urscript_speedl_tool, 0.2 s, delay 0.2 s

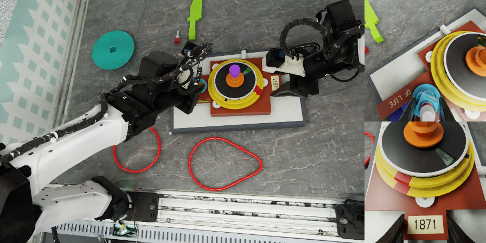R 110 662 312, -71 70 2, 4 1 100, 50. L -92 622 311, 41 73 55, 80 0 -60, 26. Camera 712, -19 93 32, 98 20 0

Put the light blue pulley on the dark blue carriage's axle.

speedl(in_tool([0.001, -0.002, -0.011, 0.00, 0.00, 0.00]), a=5) # right
rq_move(58) # right
speedl(in_tool([-0.022, 0.002, -0.009, -0.01, -0.09, 0.00]), a=5) # left
rq_move(143) # left
